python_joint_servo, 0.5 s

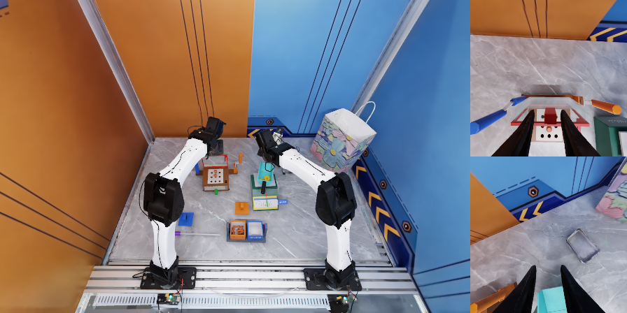R joints 31 119 103 -35 31 45, 506 -108 178, 72 -18 -67, -37 -92 -14, 35. L joints -20 116 109 -51 -13 -20, 493 165 194, 57 4 -82, 6 -100 0, 38. Camera -124 54 879, 64 1 -76, 1 -100 0
right.servo_j([0.538, 2.084, 1.789, -0.614, 0.546, 0.783])
right.gripper.move(0.035)
left.servo_j([-0.353, 2.027, 1.901, -0.884, -0.220, -0.344])
left.gripper.move(0.038)

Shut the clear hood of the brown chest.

right.gripper.move(0.036)
left.servo_j([-0.351, 2.044, 1.905, -0.871, -0.212, -0.335])
left.gripper.move(0.013)
